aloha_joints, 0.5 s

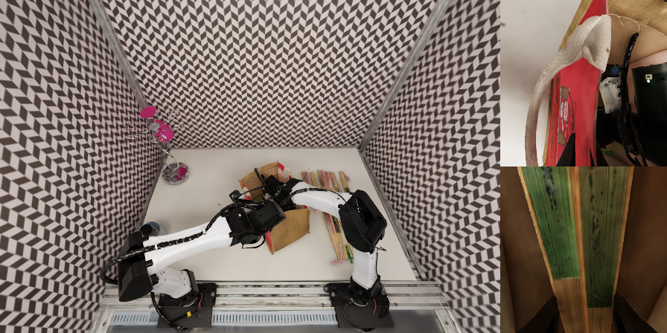R joints 43 113 81 -52 1 8, 288 -44 40, 9 5 -100, 57 -82 1, 49. L joints -65 79 65 -47 -36 -93, 232 53 193, 69 -10 -71, 42 -75 51, 12. Camera -114 70 872, 64 1 -77, 0 -100 -1
[-1.132, 1.378, 1.142, -0.816, -0.633, -1.629, 0.12, 0.744, 1.970, 1.412, -0.904, 0.024, 0.132, 0.51]

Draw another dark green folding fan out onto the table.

[-1.132, 1.378, 1.142, -0.816, -0.630, -1.627, 0.00, 0.742, 1.907, 1.457, -0.982, 0.020, 0.136, 0.07]
